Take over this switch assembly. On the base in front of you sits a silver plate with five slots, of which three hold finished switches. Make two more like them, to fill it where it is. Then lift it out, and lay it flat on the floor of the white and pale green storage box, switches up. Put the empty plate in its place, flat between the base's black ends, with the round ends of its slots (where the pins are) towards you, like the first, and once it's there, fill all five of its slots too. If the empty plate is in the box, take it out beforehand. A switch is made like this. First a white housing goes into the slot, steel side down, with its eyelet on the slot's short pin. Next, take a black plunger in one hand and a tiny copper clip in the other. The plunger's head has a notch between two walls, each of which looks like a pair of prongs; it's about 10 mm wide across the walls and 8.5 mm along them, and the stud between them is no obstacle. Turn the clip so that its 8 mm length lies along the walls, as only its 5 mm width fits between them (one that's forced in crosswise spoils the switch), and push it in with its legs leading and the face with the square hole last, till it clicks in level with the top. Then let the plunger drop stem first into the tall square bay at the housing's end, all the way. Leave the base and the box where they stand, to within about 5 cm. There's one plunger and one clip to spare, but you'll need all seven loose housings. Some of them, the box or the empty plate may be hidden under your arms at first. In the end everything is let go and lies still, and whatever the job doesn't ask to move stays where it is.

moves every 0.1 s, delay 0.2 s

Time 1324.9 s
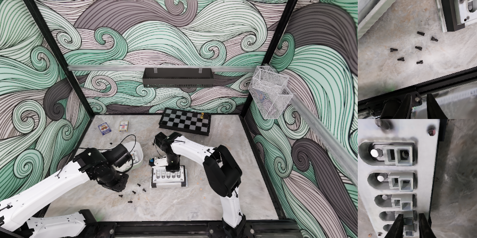C546 R491698342500600501498499600020 L439678313509599510594495466020

R506482495 L512520501508530492500
R505477495 L512520501508530491500
R499474500500500502500 L512519502508530491500
R495473504502500504500 L512519503508529491500
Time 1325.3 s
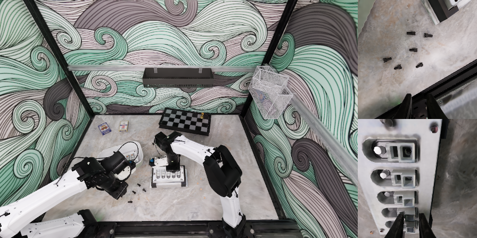C546 R492696342501600500498500600020 L439686310517598511579493439020

R507476494502503505500 L511519503508529491500
R521478482502505506500 L509520502508529492500
R521481481501505506500 L509512502506522493500
R524483480501506507500 L509509503506519493500
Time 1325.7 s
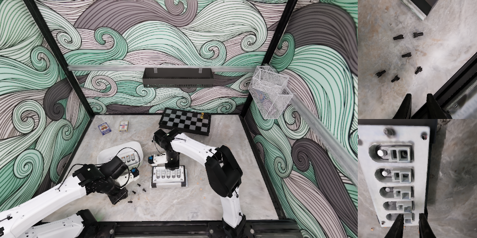C546 R494693339499600502499498600020 L439694309523597510561493421020

R524489481501507508500 L509509503506518493500
R533495473499508506500 L506513501505518494500
R523493480500506506500 L506509501504515495500
R520493482501506508500 L507508502504515494500
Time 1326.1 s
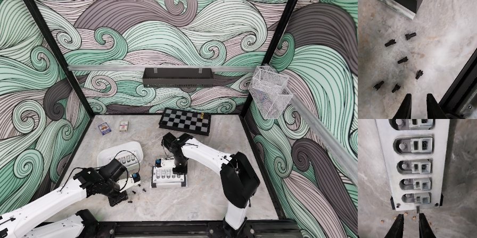C546 R504692332497600502506498600020 L439698308527596509548495413020

R522498480501507508500 L507509502504516494500
R530502474500508508500 L505514500504518495500
R521498481501506507500 L506510500503515495500
R518500483502506508500 L507510501503516494500
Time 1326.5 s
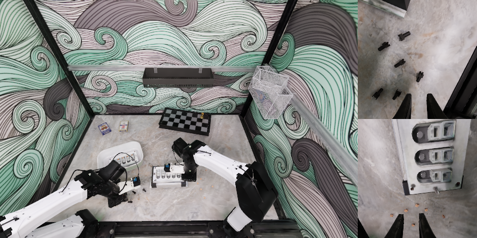C546 R513693327494600502512499599020 L439701308529595508538496408020

R519506482502507509500 L508511502504517493500
R526511476501508509500 L508514501504518493500
R524514478501508509500 L509515500504519493500
R517515483502507509500 L509513501504519493500
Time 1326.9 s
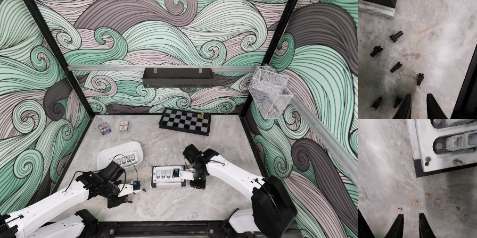C546 R523697319490599504520498598020 L438706308532594505523497403020

R512516487502505509500 L509511502504517493500
R508514490502504508500 L509508502504515493500
R503507495502502507500 L509505501503512493500
R499506498502501507500 L508502501502508494500
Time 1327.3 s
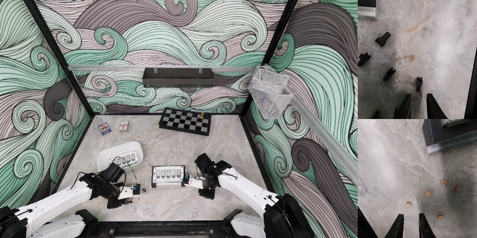C546 R529704314486599505528499596020 L439709308535593503509500400020

R497506500502501506500 L507501500501505495500
R498507499502501506500 L506501499500504496500
R497505499502500506500 L506501498500503496500
R497504500502501506500 L505501498499502496500
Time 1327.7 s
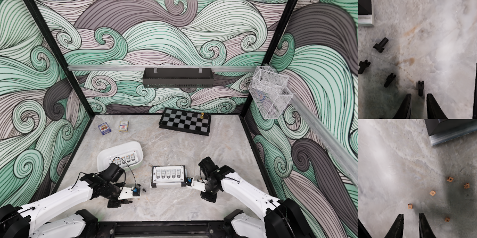C546 R530707314484599506530499595020 L439709308537593503505502400020

R497504500502500506500 L504500499499501497500
R497504500502501505500 L503499500
R497503500502500505500 L502500500
R496500501502500505500
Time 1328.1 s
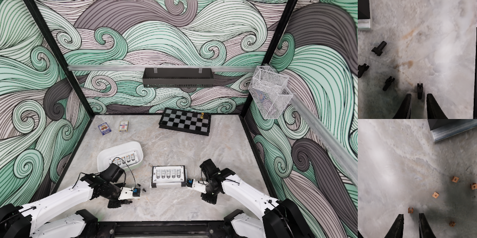C546 R531710313483598507532499595020 L440710308540592502503501400020

R496497501502500505500
R496496500501499504500
R496496500501499504500
R496496499500499504500
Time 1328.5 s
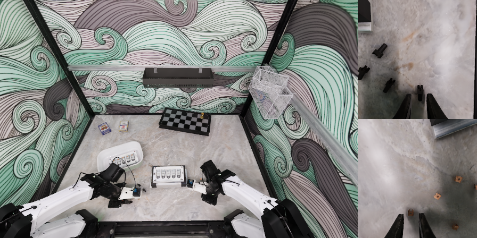C546 R531711313482598507532499595020 L441710308540591502503501400020

R497497499500499503500
R498498499
hold
hold
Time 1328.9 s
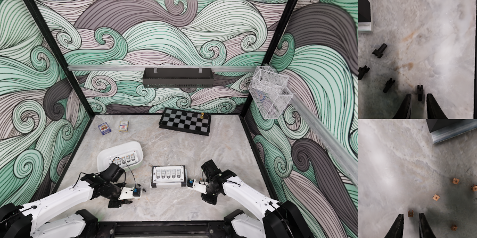C546 R530710314479597508532499595020 L441710308540592502503501400020

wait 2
R501503500500501500500 L498502499
R501505500500502500500 L497503499501501500500
R502508499499503500500 L498505499
R502510499499504501500 L499505501
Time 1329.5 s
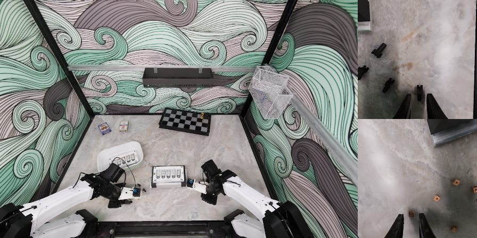C546 R530711313479597507532500595020 L440711307540592501503500400020

R501507500499504501500 L501505503
R500505501499503500500 L501506504
R499502501 L501504503
R499502501 L501501504
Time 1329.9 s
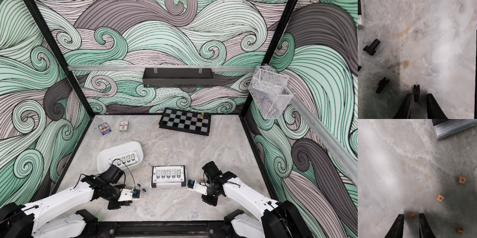C546 R530712313478597507533501594020 L440712307540592501502500400020

L502499504
L501499503
L501499502
L501499502
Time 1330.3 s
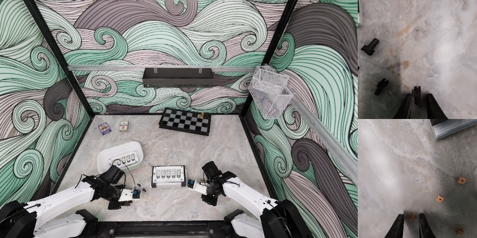C546 R530713313478597507534501594020 L440713307540592501503500400020

L501499502
hold
hold
hold
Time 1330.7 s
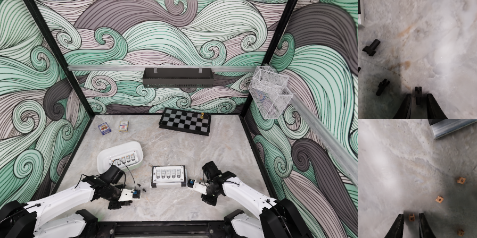C546 R530713313478597507536501593020 L440713307540592502502501400020

R500498501 L500499501500500500480
R499496501 L500499501500500500480
R499496501 L500499500500500500494
R499496502 L501499500500500500494
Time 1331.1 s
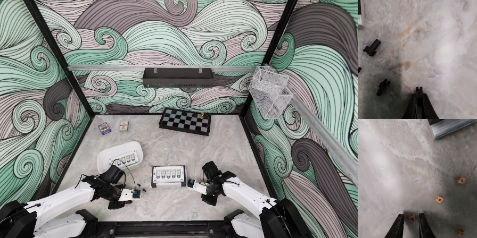C546 R530713313478597507536502593020 L440713307540592502502501400007

R499497502 L501499500500500500494
R499498502
R499499502
R499500502
R499500502
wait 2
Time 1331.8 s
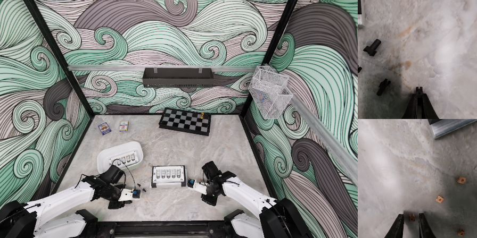C546 R530713313479597506536502593020 L440713307540592502502501400007

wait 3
R499497501
R499496501
R499496502
R499496503
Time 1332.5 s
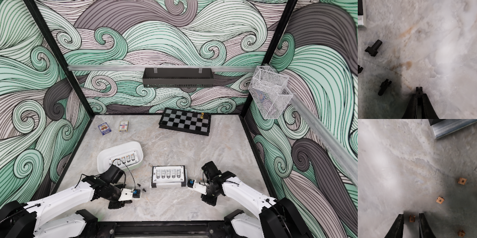C546 R530713313478597506535502594020 L440713308540591502502502400007

R499497502
R499498502
R500499502
R500499502
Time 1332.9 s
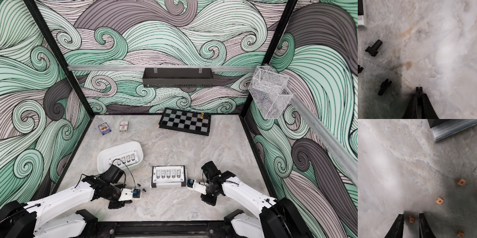C546 R530713313478597507535502594020 L440713308540591502502502400007

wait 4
R501498502
R502496501
R502497501
R502498499
R502500498
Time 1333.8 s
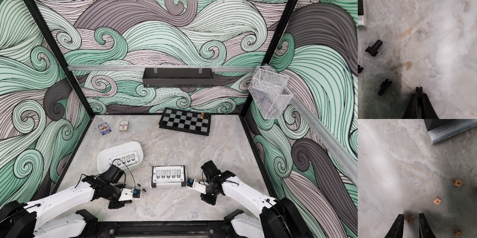C546 R529712314478597508535501594020 L440713308540591502502502400007

R502501499
R501502499
R501503499
R501503499
R502503499
R502503498
R502504498
R502504497
R502503497
R502503497
R502502498
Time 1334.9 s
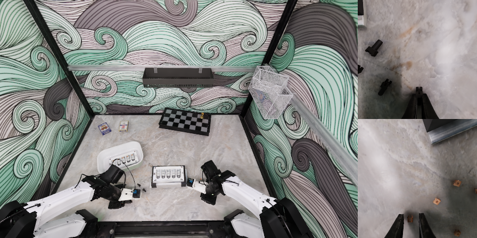C546 R530712314478597507535501594020 L440713308540591502502502400007

R501501498
R501501499
hold
hold
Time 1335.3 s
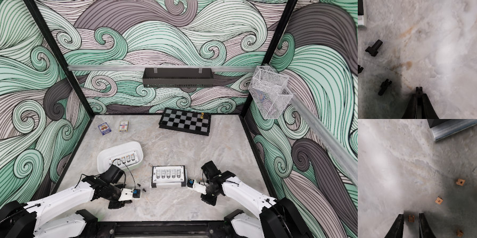C546 R530713313479597507535501594020 L440713308540591502502502400007

R500500500500500501480
R500500500500500501480
R500500500500500501494
R499500500500500500495
R499500500500500500495
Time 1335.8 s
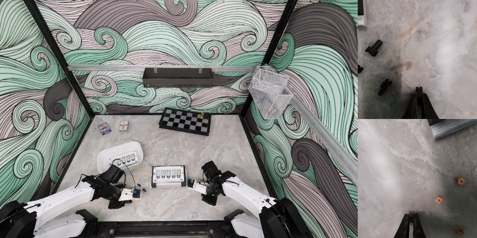C546 R530713313479597507535501594005 L440713308540591502502502400007

R499500500500500500495
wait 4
R500495492496500501495
R500491483492500501495
R498480488488505504495
R494469496485510507495
R491462508483515509495
R490463509481517510495
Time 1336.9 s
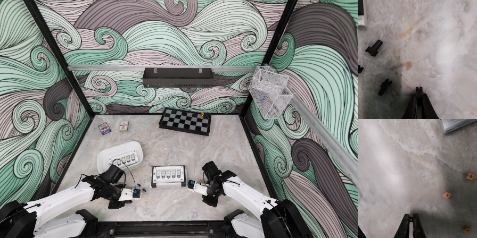C546 R530708313476597500540510591005 L440713308540591502502502400007

R491465506479517510495
R491466505479518510495
R490466507478518510495
R489466509478518511495
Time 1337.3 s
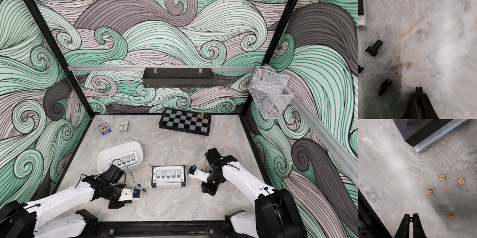C546 R528699318469595490552525582005 L440713308540591502502502400007

R488468511478518511495 L494498500500500503494
R488468513478518511495 L489495500500499506494
R488471513479517511495 L495484507506496506494
R488473512480517510495 L503474512511493505494
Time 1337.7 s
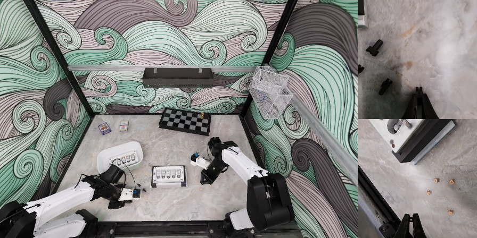C546 R525690325459589480562543565005 L440712308539592503503502400007

R490477507483514509495 L506473513512491503494
R490478508484513508495 L510473515511488503494
R491478510484513508495 L512476516510486503494
R490479513484513508495 L516473519511485502494
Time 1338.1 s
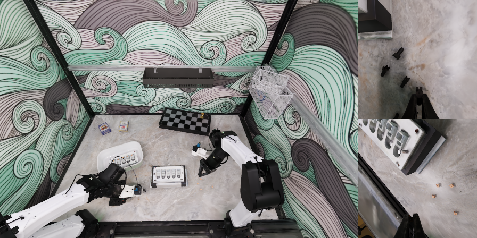C546 R523685331450583475567556549005 L443703313537591517506516402007

R490479513484514509495 L520473524513484501494
R490480513484514509495 L522475527514483501494
R490480514484514509495 L524477529515483501494
R490480516484513509495 L526478532516483500494
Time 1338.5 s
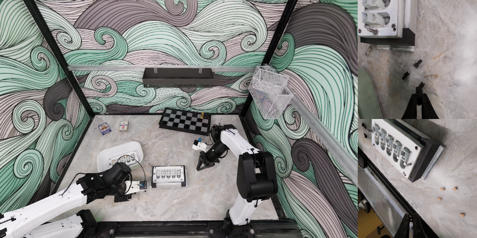C546 R520681337442577472569564534005 L450694317534589531514528405007

R489481517484513509495 L528477534518483499494
R489481516484513509495 L529477535518484498494
R489482516484514509495 L531478535519484497494
R489482517484514509495 L532478536519484496494
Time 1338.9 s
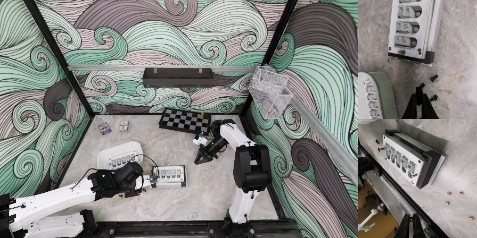C546 R518678344435570470568571518005 L459688325528584547523541412007

R489483518484514509495 L533478536519485496494
R489484519485514509495 L534478536520485496494
R488485520485514510495 L535478536520485495494
R488485521485514510495 L536479535520485495494
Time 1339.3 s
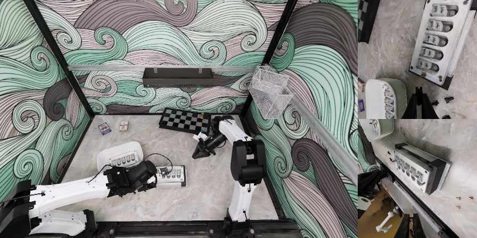C546 R515675351428563471565576502005 L470683334522575562532554422007

R491487515488511508495 L523484527515488496494
R491490513487510506495 L524485526516488497494
R491491512485511505495 L526486527517487498494
R491493514484511505495 L530488528517487498494
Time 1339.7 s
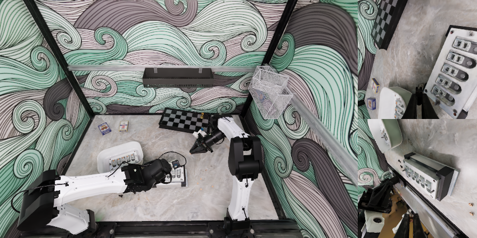C546 R512674356422556473560579488005 L479679342517565574540564434007

R486495511484512506495 L532491528516487498494
R482495509485512507495 L528491526515488499494
R481495507487511507495 L526492524515489499494
R482496504489509507495 L520494519513490499494
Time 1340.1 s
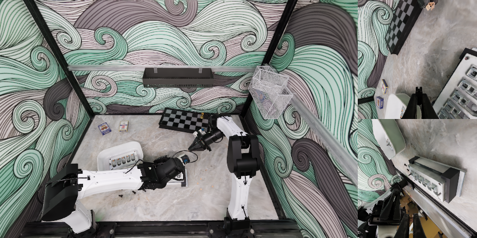C546 R510674361417550476556577470005 L492676351509554584545573448007

R486495502492506506495 L515497515510492499494
R491493502495504505495 L513497512508493499494
R494491501497502504495 L512498510507495499494
R495492499498501503495 L511500508506495499494
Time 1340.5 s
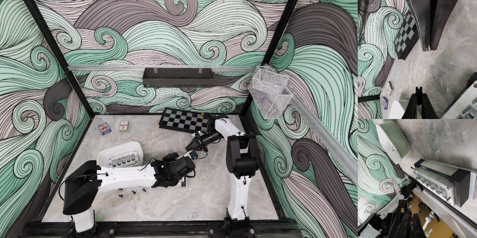C546 R507675362415547477552576462005 L497675355505548588548576456007

R495492499498501503495 L509502507505496499494
R495492499499501503495 L508503506505496500494
R496493499 L508503506505496500494
R497494499 L509502506505496500494
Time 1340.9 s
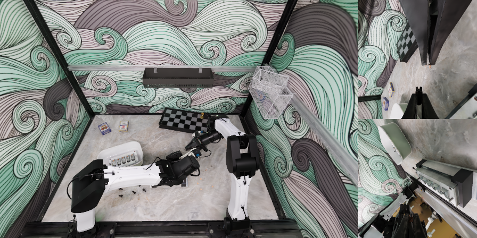C546 R506674362414545478550576459005 L500675356504545589549577459007

R498496499 L507503506504497499494
R500497499 L503503505503497500494
R500497499 L500503504503497500494
R500498499 L500503504503497500494
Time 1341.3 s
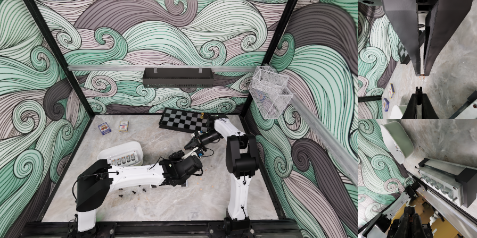C546 R505674362413544478549577459005 L502675357504544590549577460007

R501498499 L500504503503497500494
L500504503503497500494
L500504503502498500494
L500502502
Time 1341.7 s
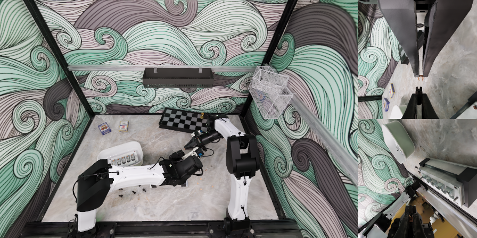C546 R505673362413544478549577460005 L502675358502543590550578462007

hold
hold
hold
hold
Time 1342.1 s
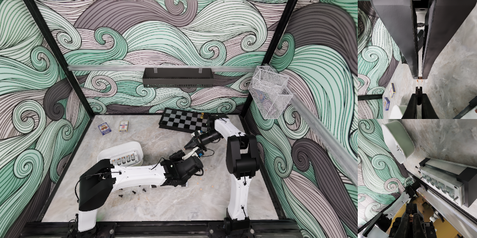C546 R505673362413544478549577460005 L502675358502542591550578463007

hold
R499501499
R497501499
R495501499
R494500500
R494499500
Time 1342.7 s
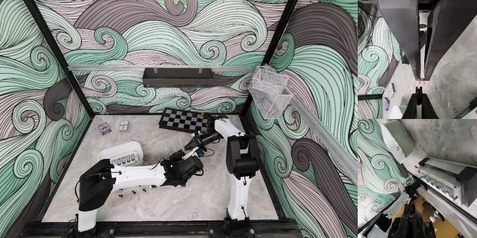C546 R505673361413544478549577459005 L502675358502541591551578463007

R494501499
R495502499
R495502499
R495502499
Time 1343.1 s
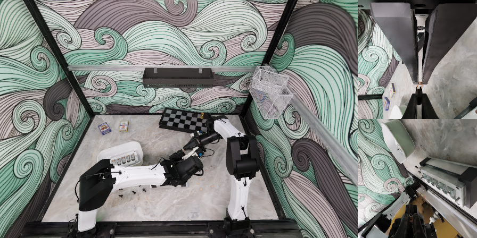C546 R504673361413544478549578460005 L502675358502542591550578463007

R496502499
R498501499
R498501499
R498501499
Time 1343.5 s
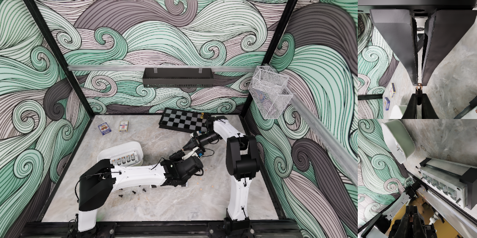C546 R504673361413544478549577460005 L502675358502542591550578463007

R498501499
hold
hold
hold
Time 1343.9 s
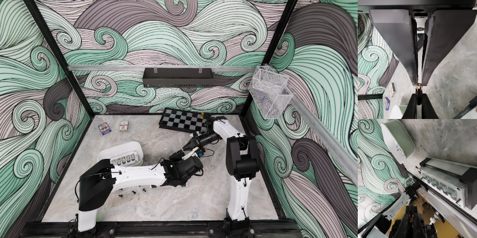C546 R503674361413544478549577459005 L502676358502542591550578463007

R499500500
R499500500
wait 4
L502499500
L502499500
hold
L502499500
L502499500
L502499500
hold
L501499500
hold
R499499501 L501499500
hold
L501499500
L502499500
L502499500
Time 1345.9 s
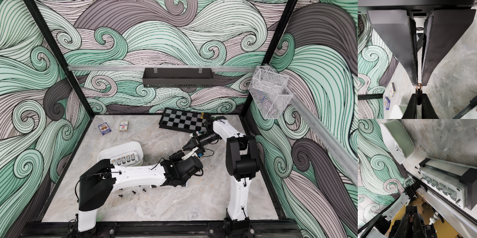C546 R503674361413545478550577460005 L502676358501542591550579463007

L502499500
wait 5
R499500500
R498501500
R499501500
R499501500
hold
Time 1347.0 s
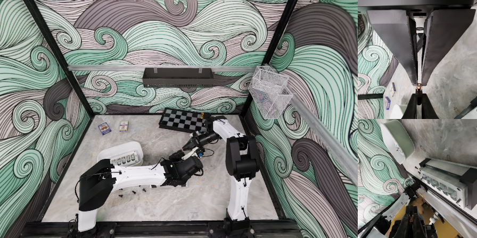C546 R503674361413545478550577460005 L502675358501542591550579464007

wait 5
R498501501
R498501501
R498501501
hold
hold
hold
